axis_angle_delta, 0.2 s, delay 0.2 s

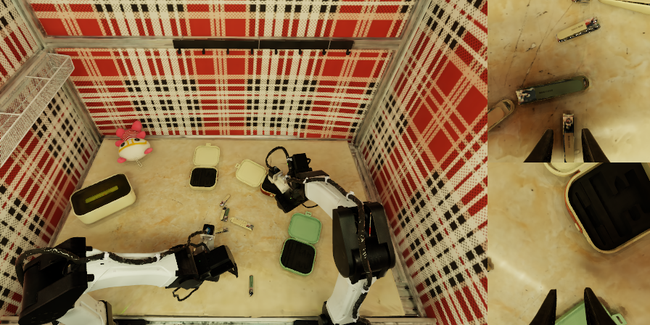R 385 -204 64, 29 21 -93, 58 -82 -1, 26. L 188 45 40, 49 -6 -87, -14 -99 -1, 26. Camera -121 -60 883, 64 0 -76, 0 -100 1

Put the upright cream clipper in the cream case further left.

right position: 0.0 0.0 0.0; rotation: -0.36 -0.26 -0.90 0.1; gripper: 2.6
left position: -0.1 -0.1 -1.7; rotation: -0.08 0.26 0.96 1.2; gripper: 2.6
